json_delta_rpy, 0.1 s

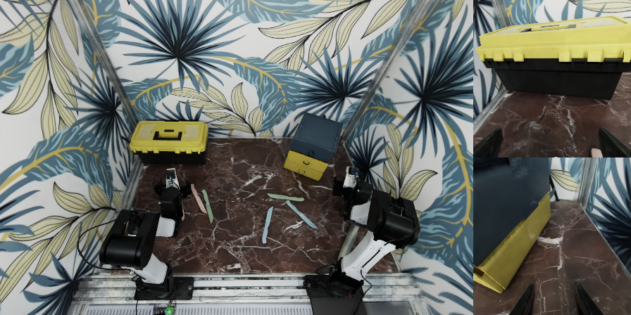R 419 -440 71, 93 -12 -36, -13 -99 -1, 39. L 392 317 123, 95 23 -20, 21 -97 -11, 93. Camera -105 59 902, 62 -2 -78, -1 -100 1

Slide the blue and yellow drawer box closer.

{"right": {"position": {"x": 23.1, "y": -9.1, "z": -4.7}, "rotation": {"roll": 0.3, "pitch": -0.7, "yaw": 1.7}, "grip": 0.14}}
